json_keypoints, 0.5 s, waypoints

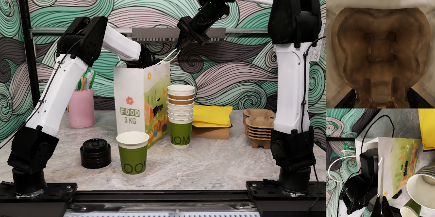R 364 -56 327, 41 59 -70, -28 -65 -71, 4. L 402 55 62, 17 -7 -98, -44 -90 -1, 73. Camera -586 6 403, 96 -1 -28, -1 -100 0
{"right": {"points": [314.5, -126.2, 410.7, 366.8, -48.2, 335.2, 360.2, -63.8, 318.2]}, "left": {"points": [381.9, 63.3, 180.3, 381.1, 13.1, 61.8, 422.2, 96.6, 62.7]}}

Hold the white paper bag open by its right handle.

{"right": {"points": [313.8, -126.0, 410.1, 366.2, -49.1, 333.6, 360.2, -63.1, 318.4]}, "left": {"points": [380.9, 64.6, 174.5, 377.9, 16.0, 55.8, 418.0, 97.5, 56.1]}}
